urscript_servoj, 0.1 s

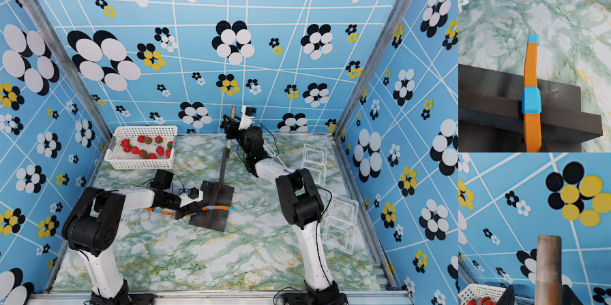R joints 22 134 96 44 -7 28, 620 -38 244, 88 47 11, 47 -77 -44, 37. L joints -16 110 54 -10 57 62, 311 72 58, -2 -86 -51, -100 2 2, 11. Camera -91 -39 909, 62 0 -78, 0 -100 -1
servoj([0.3847, 2.3378, 1.6835, 0.7718, -0.1170, 0.4823]) # right
rq_move(154) # right
servoj([-0.2742, 1.9128, 0.9428, -0.1816, 0.9886, 1.0770]) # left
rq_move(226) # left

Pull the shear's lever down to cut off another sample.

servoj([0.3852, 2.3410, 1.6839, 0.7538, -0.1167, 0.4817]) # right
rq_move(155) # right
servoj([-0.2742, 1.9148, 0.9446, -0.1816, 0.9902, 1.0790]) # left
rq_move(242) # left
